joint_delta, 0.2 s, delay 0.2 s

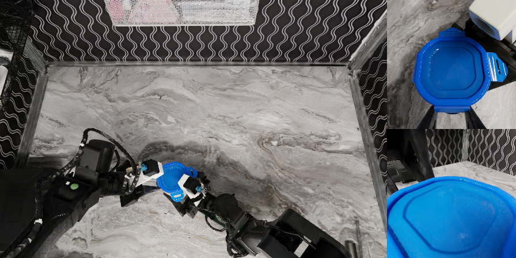R joints 48 110 30 71 -9 -1, 280 46 92, 54 83 -16, 84 -55 -2, 77. L joints -18 78 51 -30 39 44, 271 101 140, 19 -72 -66, -96 -27 2, 32. Camera 79 -23 911, 41 2 -91, 1 -100 -2

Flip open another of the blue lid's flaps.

R501500501499498489459 L432555644302334511521
